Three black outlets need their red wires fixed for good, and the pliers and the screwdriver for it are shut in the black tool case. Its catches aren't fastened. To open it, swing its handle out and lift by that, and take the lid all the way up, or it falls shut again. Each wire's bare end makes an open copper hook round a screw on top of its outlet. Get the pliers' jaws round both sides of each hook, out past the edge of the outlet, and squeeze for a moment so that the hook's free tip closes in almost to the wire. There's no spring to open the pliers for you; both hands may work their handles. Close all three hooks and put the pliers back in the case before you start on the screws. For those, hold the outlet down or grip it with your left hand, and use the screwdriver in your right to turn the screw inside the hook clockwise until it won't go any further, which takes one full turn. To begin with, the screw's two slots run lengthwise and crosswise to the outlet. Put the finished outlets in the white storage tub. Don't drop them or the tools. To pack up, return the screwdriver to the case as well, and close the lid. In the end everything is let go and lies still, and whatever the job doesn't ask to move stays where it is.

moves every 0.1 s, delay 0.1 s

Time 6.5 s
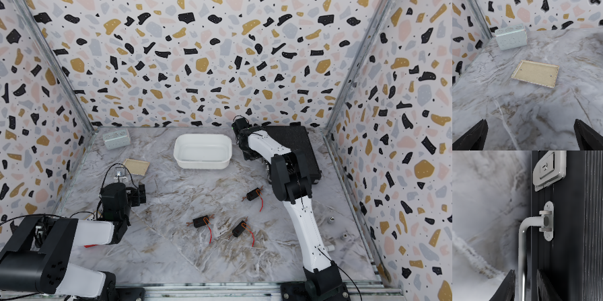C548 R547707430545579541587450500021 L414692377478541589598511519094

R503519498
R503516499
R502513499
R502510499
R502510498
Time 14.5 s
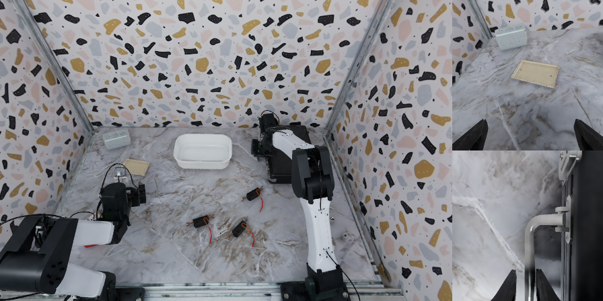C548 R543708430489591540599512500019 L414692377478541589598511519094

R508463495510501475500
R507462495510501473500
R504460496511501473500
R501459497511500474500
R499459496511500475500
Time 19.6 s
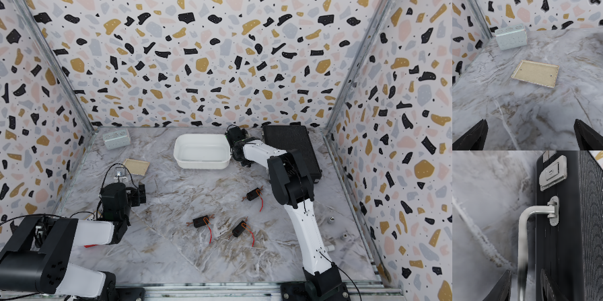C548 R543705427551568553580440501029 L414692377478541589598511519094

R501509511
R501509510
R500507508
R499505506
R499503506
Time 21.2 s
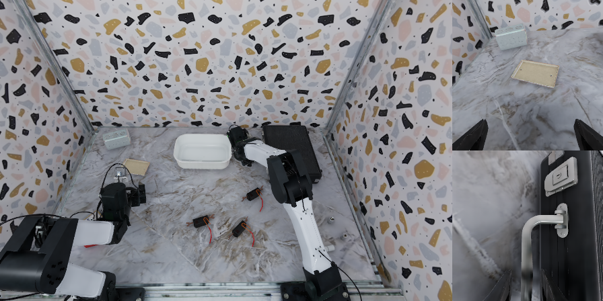C548 R544708430549568554581441501026 L414692377478541589598511519094

R501501498499500500495
R501501498499500500495
R501501498499500500495
R501501498499500500495
R501501498499500500495
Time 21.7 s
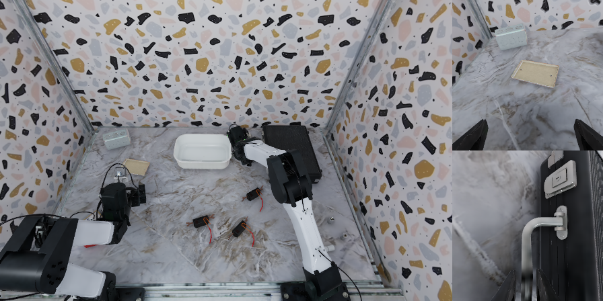C548 R544708431549568554581441501018 L414692377478541589598511519094

R501501498499500500495
R501501498500500500495
R501501498500500500495
R501500498500500500495
R499498500500500500495
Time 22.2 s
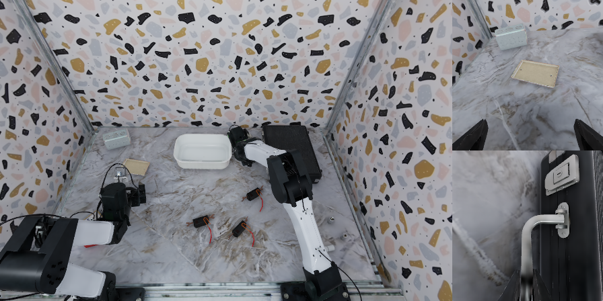C548 R544708430550569553581441501010 L414692377478541589598511519094

R498498500500500500495
R498498500500500500495
R498498500500500500509
R499498500
hold
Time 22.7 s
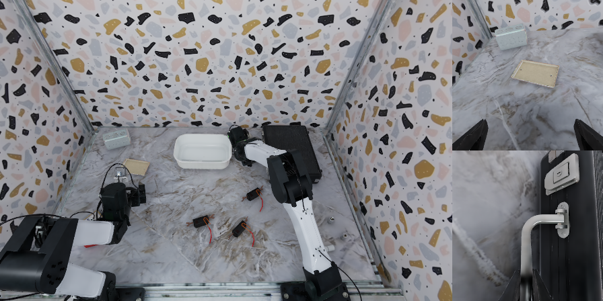C548 R544708430550569553581441501010 L414692377478541589598511519094

hold
hold
R500498500
hold
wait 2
R501498499
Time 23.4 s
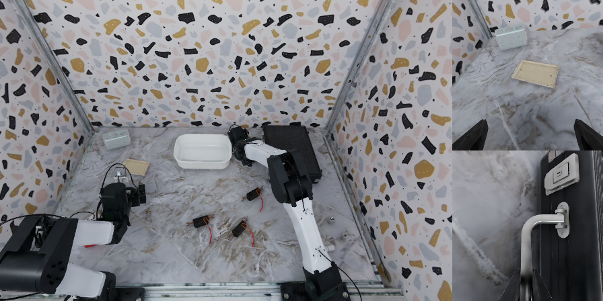C548 R545708430550569553581441501010 L414692377478541589598511519094

R501497498500501499500
R501495498500501497500
R501492498500501496500
R501488498500501493500
R502485499500500491500
R504483499501500487500
R504483499501500485500
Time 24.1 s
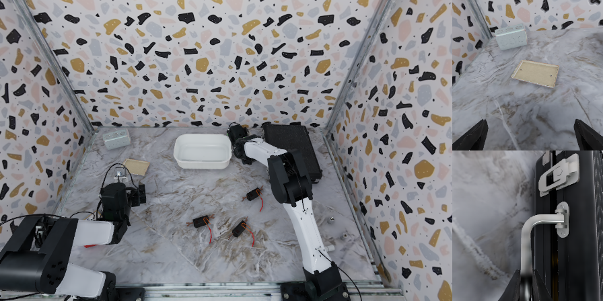C548 R545705430552568551579439501010 L414692377478541589598511519094

R505483500502500483500
R505483501502499481500
R504486502502499482500
R503487503502499483500
R501490503502499487500
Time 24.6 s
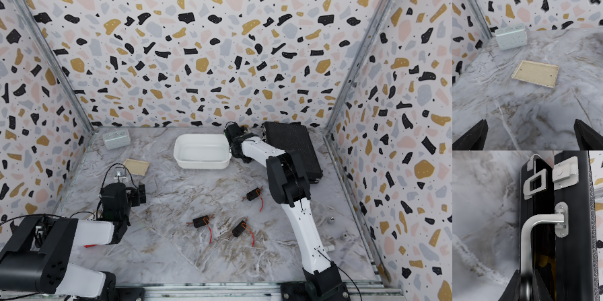C548 R546701429561560551569428501010 L414692377478541589598511519094

R499492503502499490500
R498493503503499492500
R498494503503499493500
R498494503503499494500
R498494504503499494500
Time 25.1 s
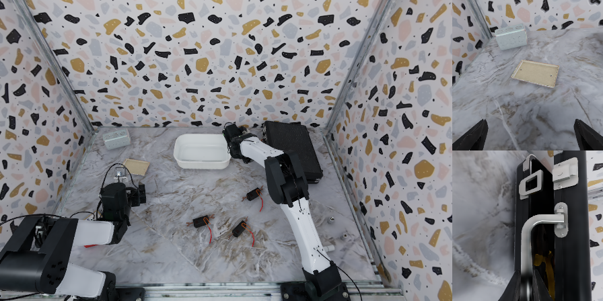C548 R546700429564558551566425502010 L414692377478541589598511519094

R498495504503499494500
R498495504502499496500
R497496504502499498500
R497496504
R497496504
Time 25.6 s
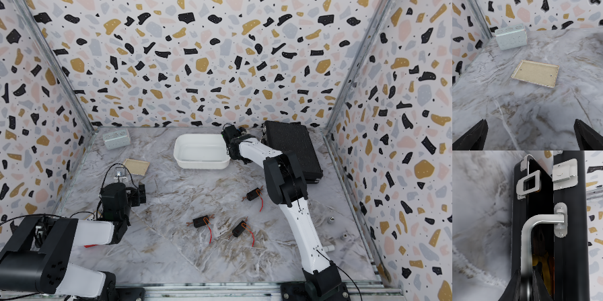C548 R547699429567554552562421502010 L414692377478541589598511519094

R496497503
R496497503
R497498503
R497498503
R497498502
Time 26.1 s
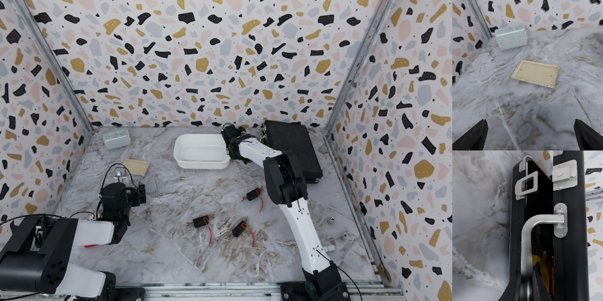C548 R546699430567553552562421502010 L414692377478541589598511519094

R498499502
hold
hold
hold
hold
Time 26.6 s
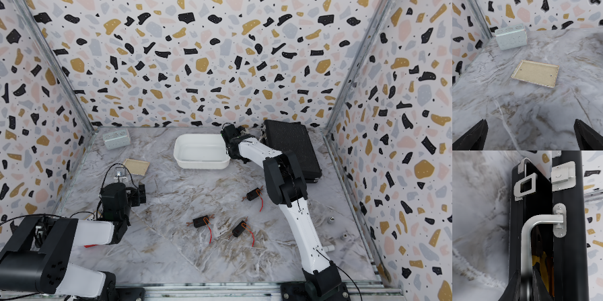C548 R546698430566553553562422501010 L414692377478541589598511519094

R503494498499500499500
R506487497498500497500
R509477497498499496500
R513468497497499495500
R518457498498499494500
R524445498498499494500
R529437499499499494500
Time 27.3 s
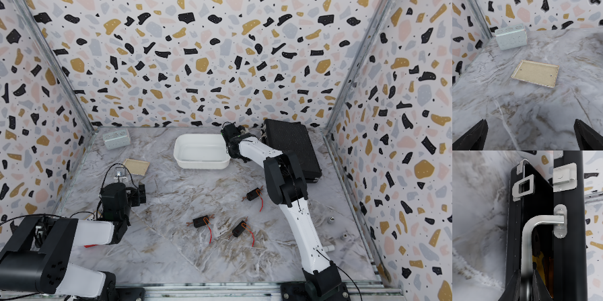C548 R547695431566553553561420503010 L414692377478541589598511519094

R532435499499499494500
R535439498499500493500
R537444498499500493500
R539447497499500493500
R542448497499501493500
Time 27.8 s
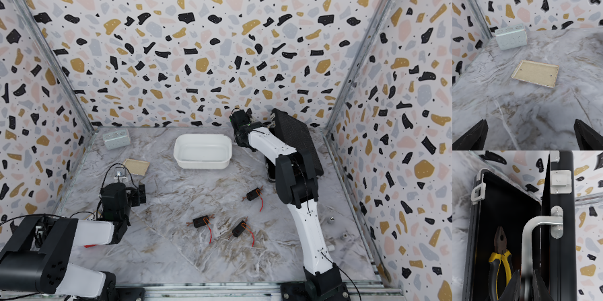C548 R554678432567550555558418504011 L414692377478541589598511519094

R545450496499501494500
R546453496500501494500
R548457496499501494500
R548461496499501494500
R549467496499500495500
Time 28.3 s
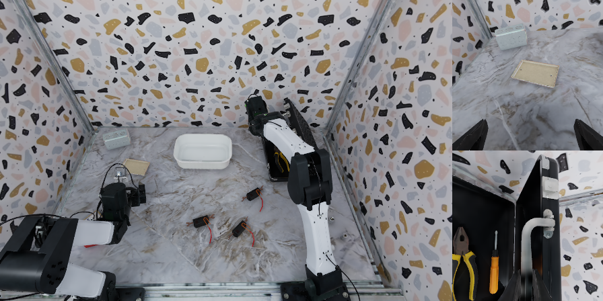C548 R567662434569545556553415502010 L414692377478541589598511519094

R549471496499500495500
R550475496499500496500
R551479496499500496500
R550483495498500497500
R549486495498499497500
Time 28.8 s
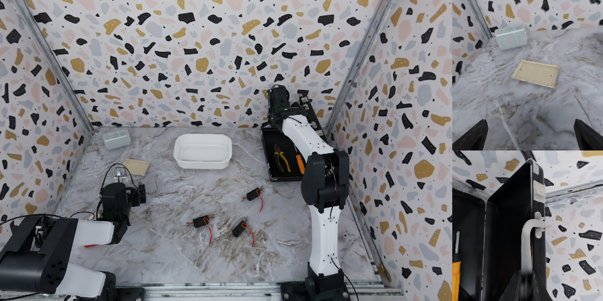C548 R583652435571540557549413501010 L414692377478541589598511519094

R548490494498500497500
R544493493498500498500
R537496493498500498500
R531500492497500499500
R525502491497500499500
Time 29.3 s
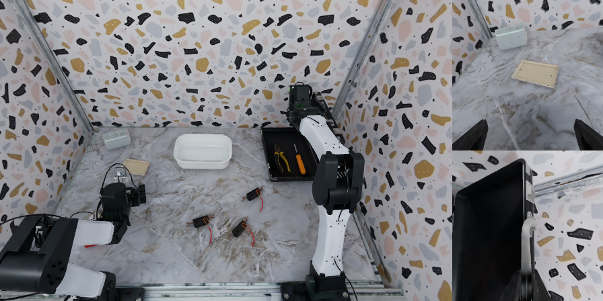C548 R598648435573537557546411499010 L414692377478541589598511519094

R522503490497500500500
R519503490497500500500
R516504490496500501500
R514505489496500501500
R513506488496501502500
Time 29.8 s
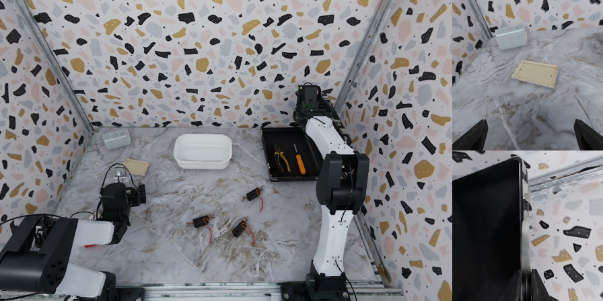C548 R603648435575536556544410499009 L414692377478541589598511519094

R514507488496501502500
R515508487496501502500
R513508487496501502500
R510508488495500502500
R507508489495500502500
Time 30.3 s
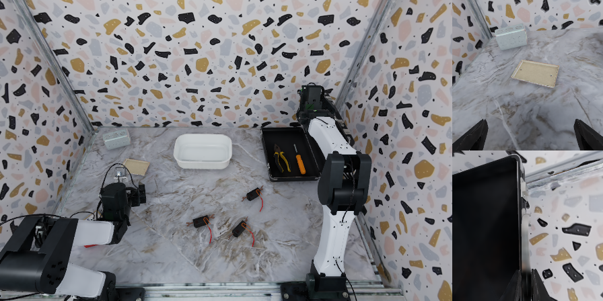C548 R606647434576535555544410497009 L414692377478541589598511519094

R506508489495500502500
R506508489495500502500
R506508489495500502500
R505509490495500502500
R504509492496500501500
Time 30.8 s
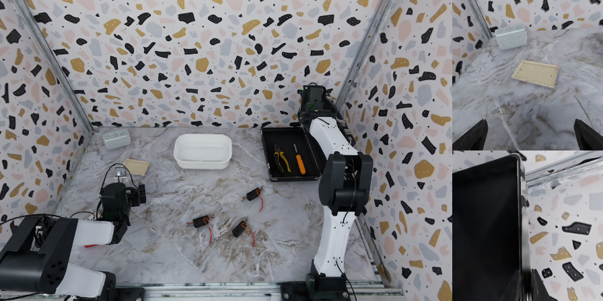C548 R607647433575537555545411499009 L414692377478541589598511519094

R501508496497500501500
R501508497
R501508498
R501507498
R501507498
R501507498
R501507498
R501507498
R501507498
R501506499
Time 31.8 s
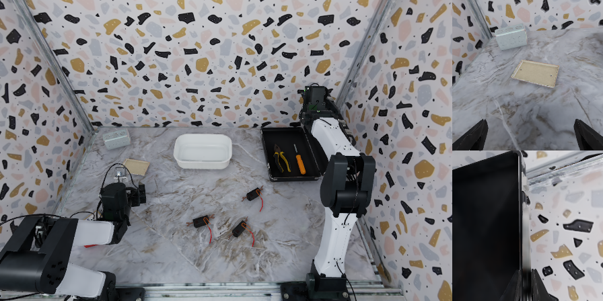C548 R607647432575537555546411499009 L414692377478541589598511519094

R501506499
R501506499
R501505499
R501505499
R500505499
R500505499
R500505499
R500505499
R501505499
R500505499
R500505499
R500505499
R500504499
R500503499498500500540
R500502499498500500540
R500495503502500500528
R498481511510499499508
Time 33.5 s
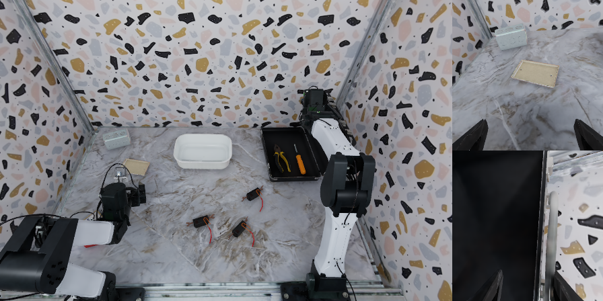C548 R607654428575544549546412509052 L414692377478541589598511519094

R488474512511499499500
R478467513513499499500
R469467512512499502500
R462468511513499505500
R458473510514498510500
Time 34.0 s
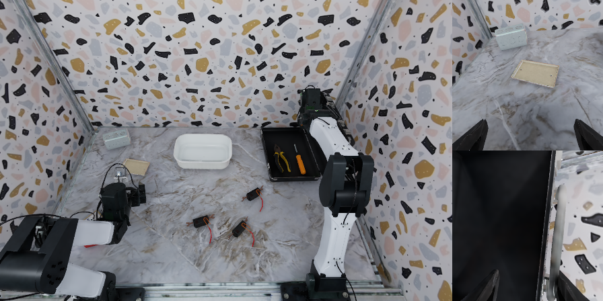C548 R603654427574547547547413513055 L414692377478541589598511519094

R458479509515498514500
R458488507515498519500
R458497505514498524500
R459508503512497528500
R459518499508495531500
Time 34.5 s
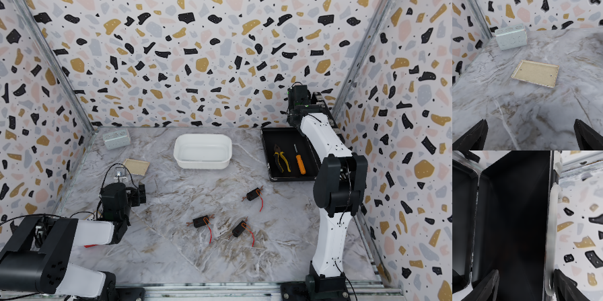C548 R591653426566555551561421505056 L414692377478541589598511519094

R462531495505494533500
R466543492501494534500
R471557490497494534500
R476570488492494534500
R481583485488494534500
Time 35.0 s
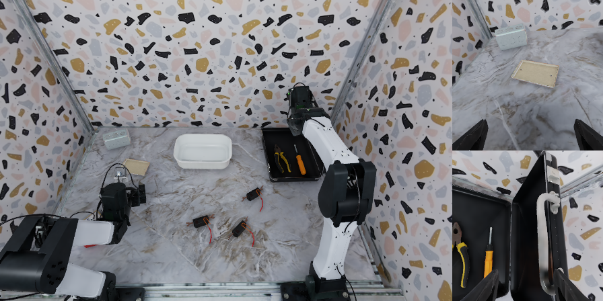C548 R581653425542562566583444500056 L414692377478541589598511519094

R487580486485495527500
R491580486481497519500
R494581486478498513500
R496580485477499509500
R500579484477500507500
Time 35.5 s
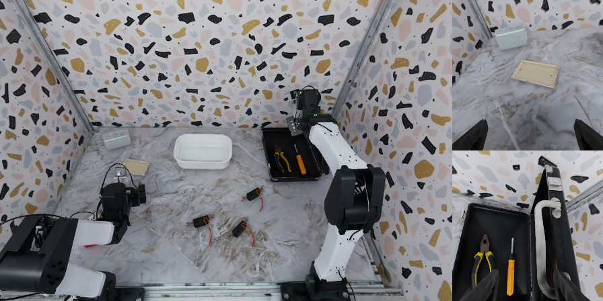C548 R577654425526564572591459503056 L414692377478541589598511519094

R500500500500500500500
R500500500500500500500
R504500499
R504500499
R508498501501502491500
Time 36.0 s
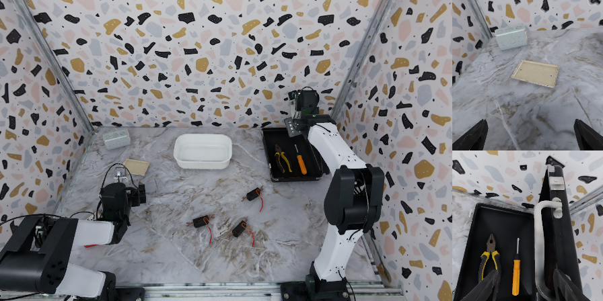C548 R576655425524565573592460505056 L414692377478541589598511519094

R512496503502503483500
R512499504502503481500
R510501505503502482500
R509504508503502488500
R509506510503502492500
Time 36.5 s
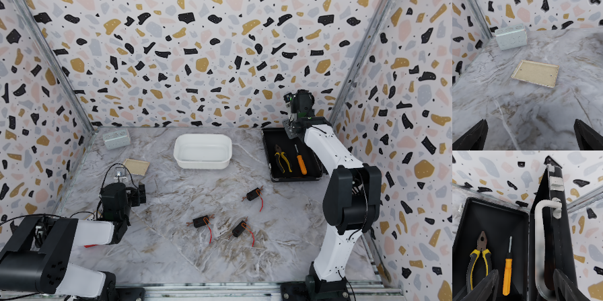C548 R576656425533560573585447506056 L414692377478541589598511519094

R508505510502502495500
R508507512502501497500
R508510513
R508512515
R508512514
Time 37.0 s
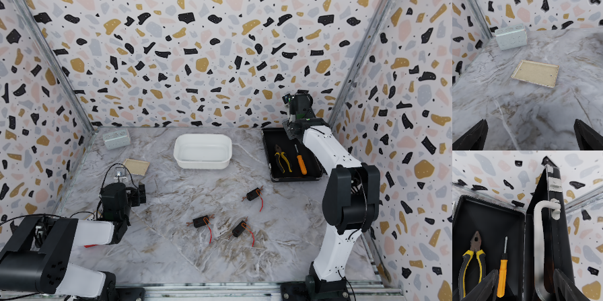C548 R577656426535559573583444505056 L414692377478541589598511519094

R508512514501502499500
R509513514
R509512513
R508511511
R508510509
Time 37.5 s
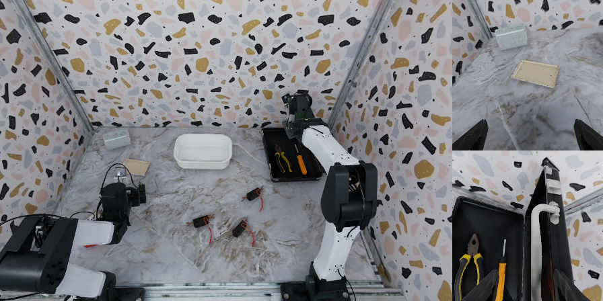C548 R577657428535558573582444505056 L414692377478541589598511519094

R508510509
R508510509
R508510509
R508510509
R508510509
R508510509
R508510509
R508510509
R508510509
R508510509
R506505504500502500495
R504500499500502499495
R505499502500502499494
R506497504500503500494
R506495506500503500494
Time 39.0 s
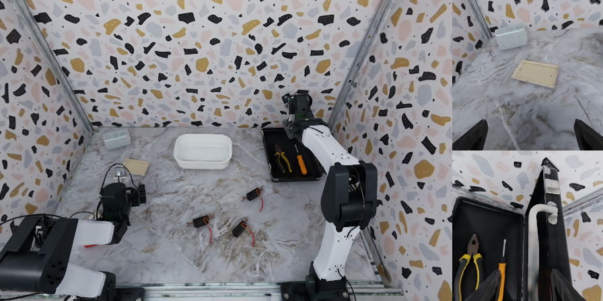C548 R577657428535559573582444505048 L414692377478541589598511519094

R506493509501503501494
R506493509502503501494
R506493510504503500494
R505493510505503500494
R505494510505502500494
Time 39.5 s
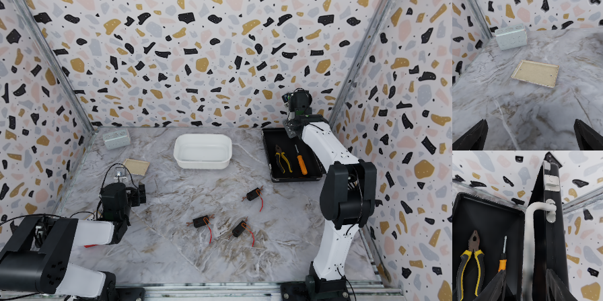C548 R577657428536562570583444507038 L414692377478541589598511519094

R505494510505502500494
R505494510505502500494
R505494509505502500494
R505495508504502500494
R504495507504502500494
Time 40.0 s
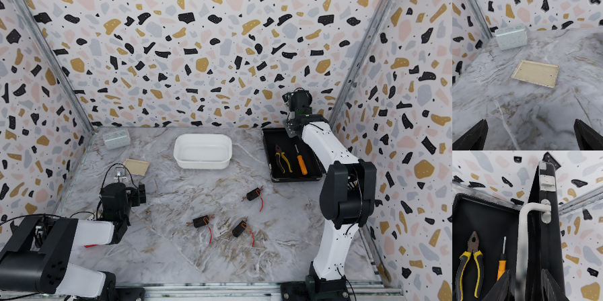C548 R578657428536561570583444506028 L414692377478541589598511519094

R503495506504501500494
R501496505503501500494
R501496505503501500495
R501496504503501500494
R501496503503501501495
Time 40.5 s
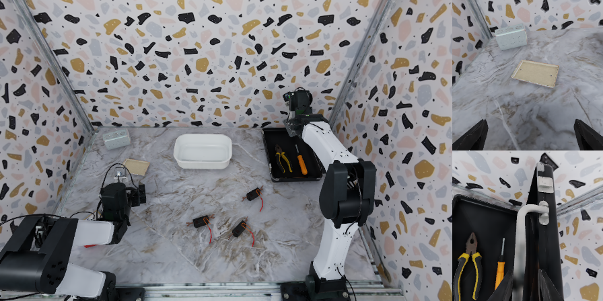C548 R578656429537560571582444505023 L414692377478541589598511519094

R501497503502501501495
R500497502502500501494
R500497502502500501495
R500498501501500501494
R499498501501500500494
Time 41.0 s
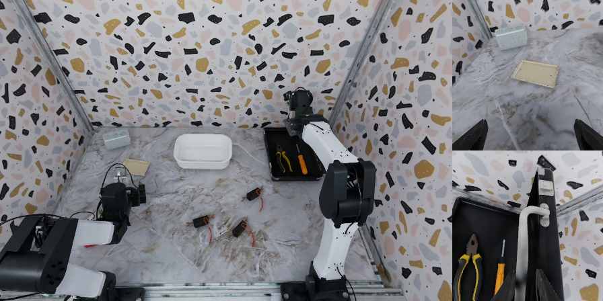C548 R579656430538559571583444503019 L414692377478541589598511519094

R499499500501500500495
R499499500500500500495
R499500499500500500507
hold
R504501497498499504500
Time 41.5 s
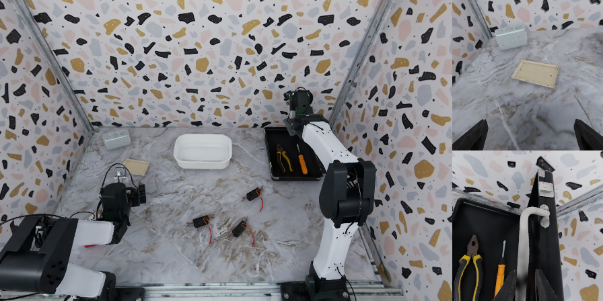C548 R579656430538559572583444503018 L414692377478541589598511519094

R509502494496498507500
R515499493495497512500
R519497492495496516500
R522497490495496519500
R522498488494495521500
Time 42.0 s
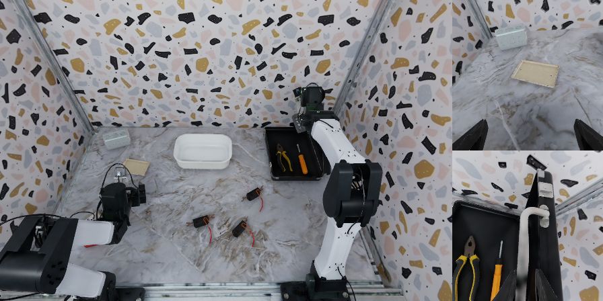C548 R588652430531562572588453502018 L414692377478541589598511519094

R521499486494495522500
R521500485494496522500
R519502487494496520500
R513504488494495518500
R503505490494493515500
